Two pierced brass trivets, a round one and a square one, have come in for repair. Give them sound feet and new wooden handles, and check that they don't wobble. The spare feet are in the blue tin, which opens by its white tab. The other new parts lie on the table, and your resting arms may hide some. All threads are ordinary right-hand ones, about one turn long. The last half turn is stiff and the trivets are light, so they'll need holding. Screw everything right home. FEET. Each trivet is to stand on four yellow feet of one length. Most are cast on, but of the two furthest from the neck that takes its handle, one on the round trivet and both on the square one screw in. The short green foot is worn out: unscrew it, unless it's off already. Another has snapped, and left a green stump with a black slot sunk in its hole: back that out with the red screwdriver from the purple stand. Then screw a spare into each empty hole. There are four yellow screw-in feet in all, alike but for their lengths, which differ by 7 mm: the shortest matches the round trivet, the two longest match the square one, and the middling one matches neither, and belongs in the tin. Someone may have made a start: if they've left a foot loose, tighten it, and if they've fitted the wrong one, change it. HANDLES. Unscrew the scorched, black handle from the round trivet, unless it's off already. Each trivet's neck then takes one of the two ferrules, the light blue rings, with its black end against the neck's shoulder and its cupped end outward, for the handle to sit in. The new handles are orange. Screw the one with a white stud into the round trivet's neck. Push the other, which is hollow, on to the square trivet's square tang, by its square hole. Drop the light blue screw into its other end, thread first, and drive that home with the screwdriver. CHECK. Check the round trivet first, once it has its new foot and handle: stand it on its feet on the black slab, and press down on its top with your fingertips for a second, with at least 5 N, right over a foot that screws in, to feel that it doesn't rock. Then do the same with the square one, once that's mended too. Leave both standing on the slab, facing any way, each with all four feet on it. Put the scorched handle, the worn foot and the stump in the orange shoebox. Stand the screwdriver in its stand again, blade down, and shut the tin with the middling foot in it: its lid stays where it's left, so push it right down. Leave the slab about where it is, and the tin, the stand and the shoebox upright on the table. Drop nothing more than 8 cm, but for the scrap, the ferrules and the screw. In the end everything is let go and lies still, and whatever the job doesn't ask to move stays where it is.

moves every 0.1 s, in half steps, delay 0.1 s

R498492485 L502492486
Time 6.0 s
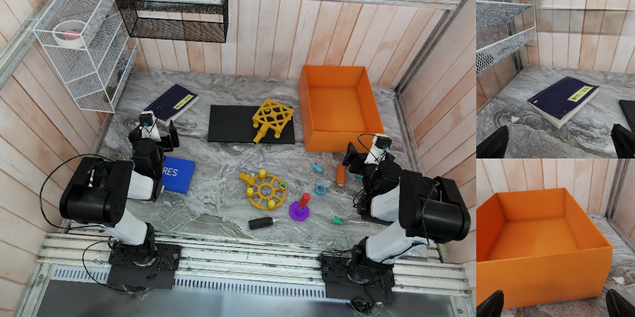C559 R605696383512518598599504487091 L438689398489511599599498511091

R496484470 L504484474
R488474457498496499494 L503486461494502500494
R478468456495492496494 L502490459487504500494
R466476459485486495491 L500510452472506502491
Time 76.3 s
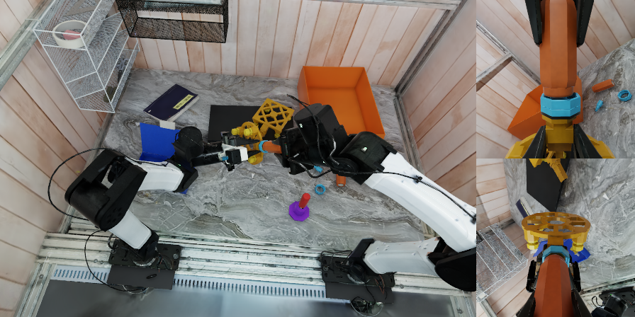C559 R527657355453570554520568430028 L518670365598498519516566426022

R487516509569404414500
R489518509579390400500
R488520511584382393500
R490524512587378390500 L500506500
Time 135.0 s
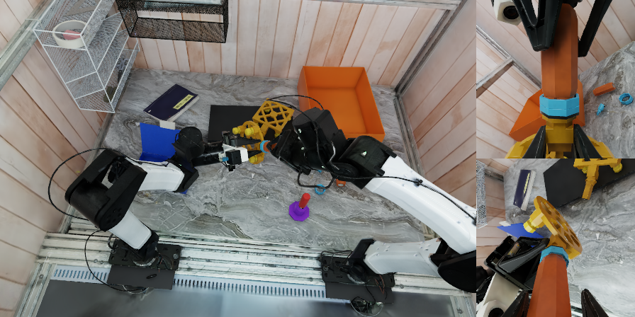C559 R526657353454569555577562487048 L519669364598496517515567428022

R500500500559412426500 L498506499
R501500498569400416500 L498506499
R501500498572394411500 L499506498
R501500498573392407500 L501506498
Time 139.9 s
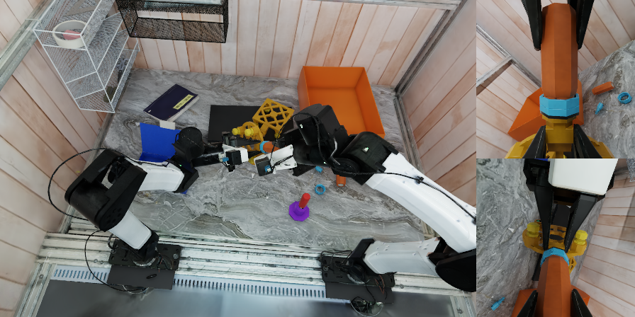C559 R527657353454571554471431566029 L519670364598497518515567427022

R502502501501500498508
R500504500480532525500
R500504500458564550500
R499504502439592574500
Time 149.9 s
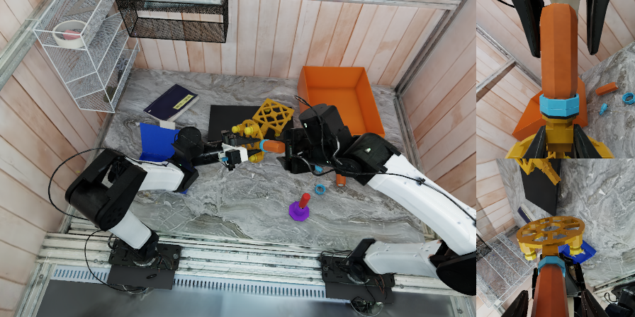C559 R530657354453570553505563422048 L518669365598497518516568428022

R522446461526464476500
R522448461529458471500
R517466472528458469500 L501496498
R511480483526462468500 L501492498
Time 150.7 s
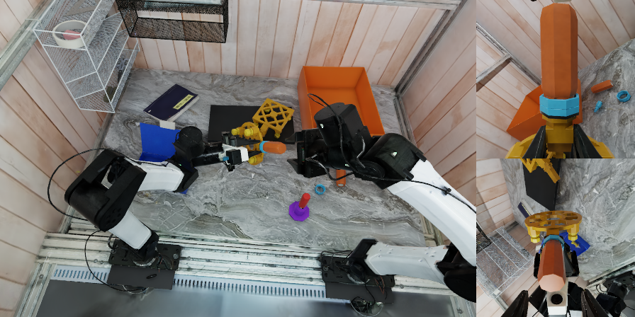C559 R534651349452570553510564424048 L518670364598498518515566426022

R499488496526468476500
R501488498523470478500
R502492501520474481500
R502496501518476482500
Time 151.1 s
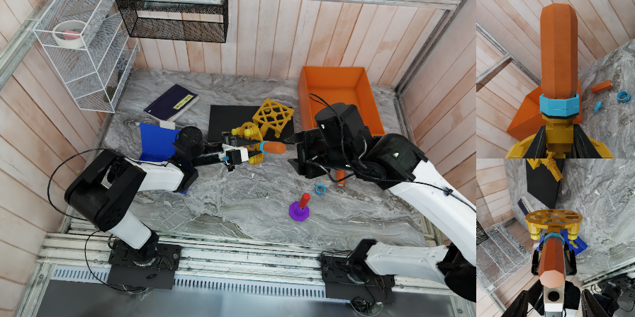C559 R534649348451569553516567427048 L518670364598498518515566426022

R500500500515480484500
R499500502513482485500
R499502502510486488500
R499502502509488490500
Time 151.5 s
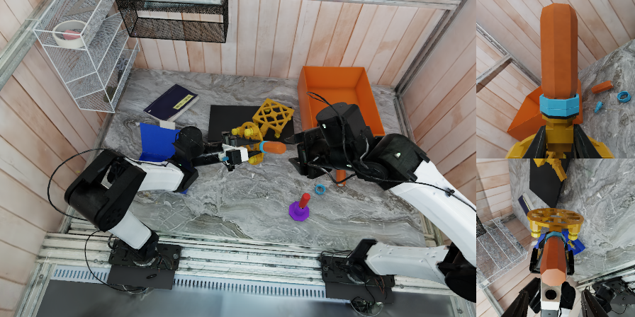C559 R534649348451569553523569431048 L518670364598498518515566427022

R499502502506492493500
R499502502503494497500
hold
hold
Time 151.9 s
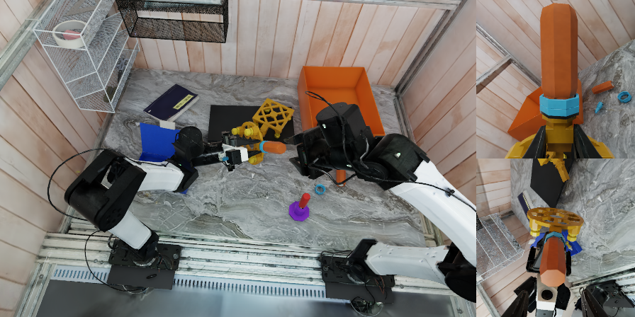C559 R534649348451569553528570434048 L518670364598498518515566427022

hold
hold
L500504500489498501490
L499506502479496502490
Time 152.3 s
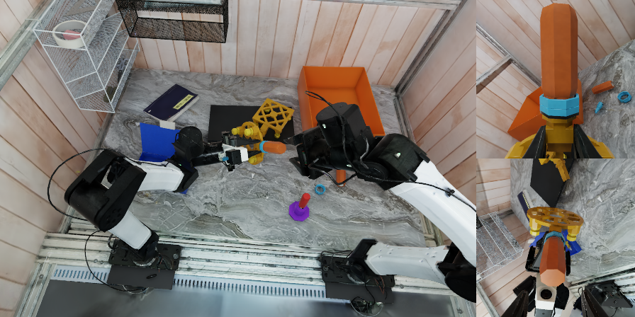C559 R534649348451569553528570435048 L518670364598498518515566426022

L498516508450488506490
L497526512424482511490
L495536515404472515490
L496544520391466518490
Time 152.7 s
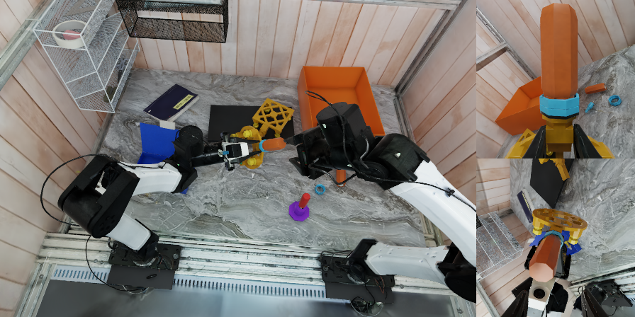C559 R534649348451569553528570434048 L518670364597505522518546413022

L495554524386460521490
L491564522381456523490
L487570521380450525490
L485572516382444526490
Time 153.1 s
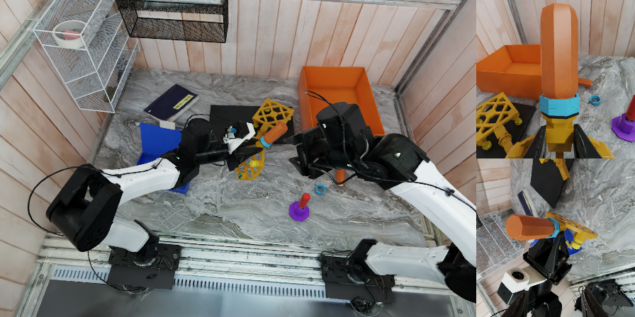C559 R533649348450569553528570434048 L518674368591527532533499406022

L482568511388438527490
L478568510391434530490
L476574510396428534490
L472586510397422538490
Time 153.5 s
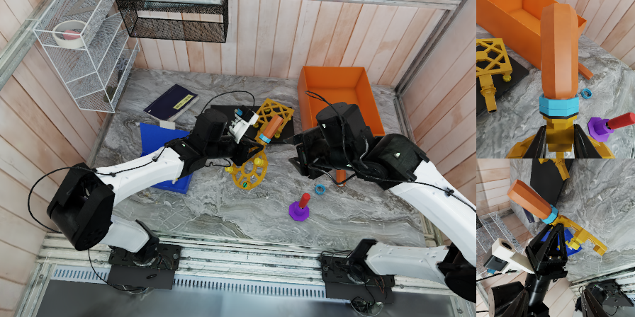C559 R533649348450569553527570434048 L519677370578551537558462428022

L467594505402416542490
L462592501409412546490
L459588498419406549490
L454584495428402554490
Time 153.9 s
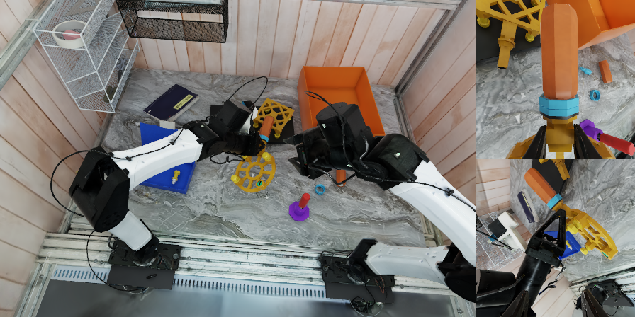C559 R533649348450569553527570434048 L520684373555576535584452474022

R508518494492498491500 L448582493439398557490
R515534490486496483500 L442582491448394562490
R535580475468488461500 L434582489461392568490
R552620459450480444500 L429578485472392573490
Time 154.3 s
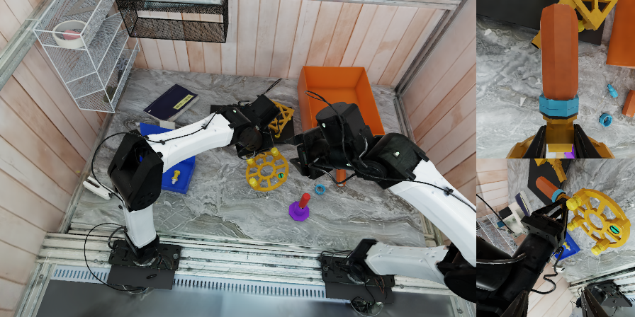C559 R535652348454574550530566431048 L522692376523592532591469526022

R566648444437474429500 L423584484485402573490
R576654435430470425500 L418588482494412571490
R572636432435470431500 L414600479495440559490
R570622433439472438500 L421604479495462546490
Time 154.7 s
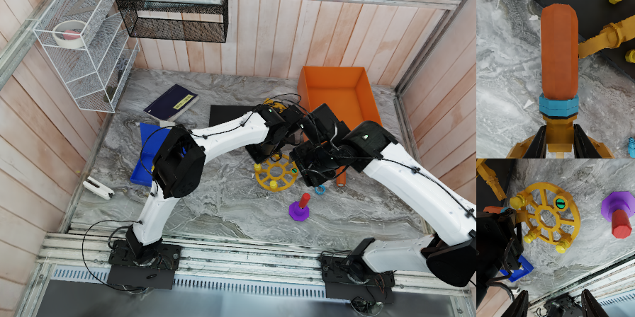C559 R543675343480596520553528420048 L521705377490595530577489563022

R556584444453478453500 L429584479496480536490
R547554455466482465500 L441568481495490530490
R535526466478488477500 L450552485496494526490
R529512473484492483500 L452542486495496526490
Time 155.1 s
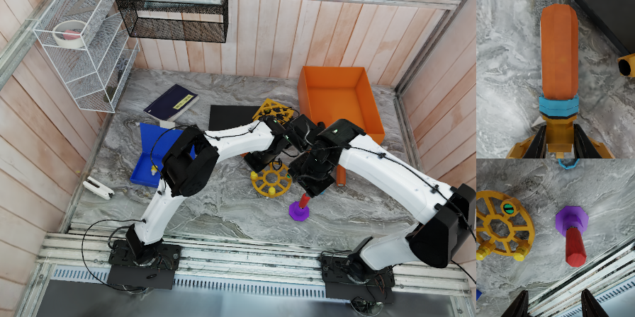C559 R548685339494600503563506422048 L518713377484594529572491568022

R523508478487494486500 L453540484492498527490
R523506480489496488500 L449540481492498529490
R520506481489496488500 L448538478491498531490
R520506481489496488500 L444536477491498531490
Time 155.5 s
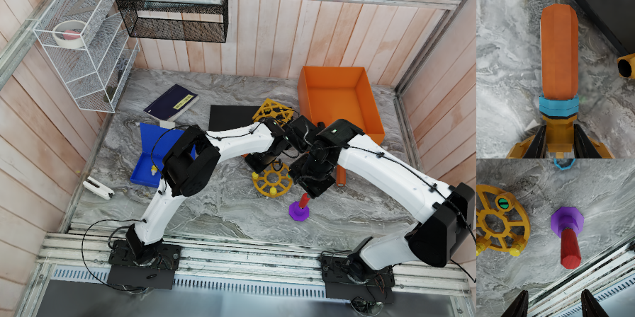C559 R549686338495600502563505423048 L519715377485594530572489569022

R518506482491496489500 L444532477489500530490
R514502487494498492500 L444528477489500530490
R509500492 L446526478489500530523
R505500497 L446526478489500530523
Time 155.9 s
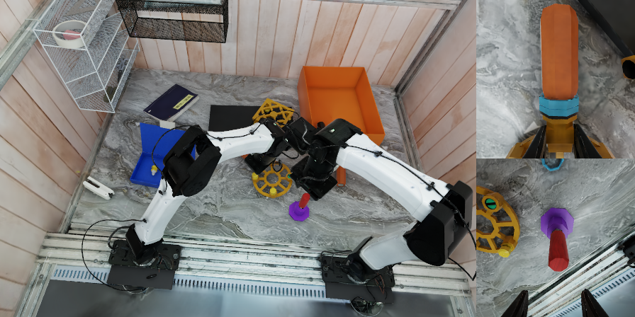C559 R551686336499600498565499424048 L519716378484594531572489569024

L447524476490500528520
L453522476488500526500
L463514479490500520500
L473508484492500514500
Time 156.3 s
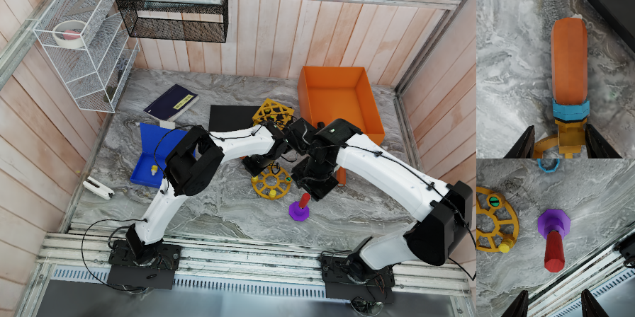C559 R551686336500600498565498424048 L515718376476593529572497569044

L481502486493500508500
L488500490496500505500
L493486494
L497472497
